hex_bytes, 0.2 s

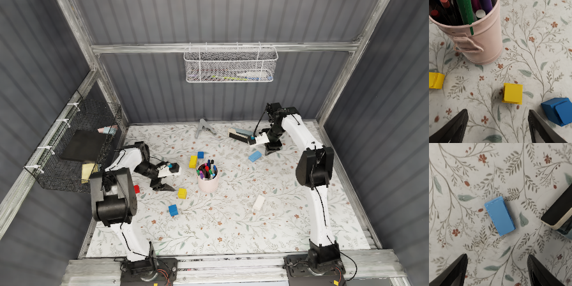R 235 797 623, -21 97 7, -23 -12 97, 68. L -188 798 440, 66 75 -1, -6 4 -100, 68. Camera 889, -1 77 63, 100 1 0

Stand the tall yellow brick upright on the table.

85084E81B7D378E69D45D7FF8107FD7DD7EE83245D
